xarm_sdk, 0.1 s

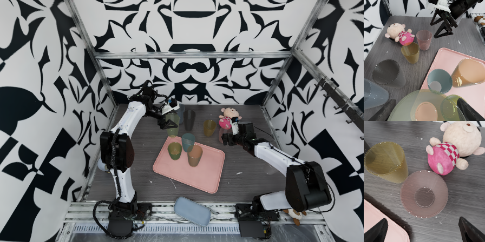R 374 -223 123, 69 15 -71, 22 -98 0, 89. L 394 97 244, 6 -82 -57, -100 -8 0, 81. Camera -146 61 896, 63 0 -78, 0 -100 0
right.set_servo_cartesian([374.4, -222.7, 123.4, 179.9, -44.6, 12.6])
right.set_gripper_position(844)
left.set_servo_cartesian([394.1, 97.0, 243.6, -179.9, -55.0, -85.7])
left.set_gripper_position(769)

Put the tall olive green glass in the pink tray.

right.set_servo_cartesian([382.2, -221.7, 114.1, 179.8, -44.6, 12.7])
right.set_gripper_position(850)
left.set_servo_cartesian([395.6, 96.9, 228.4, -180.0, -54.7, -85.5])
left.set_gripper_position(705)
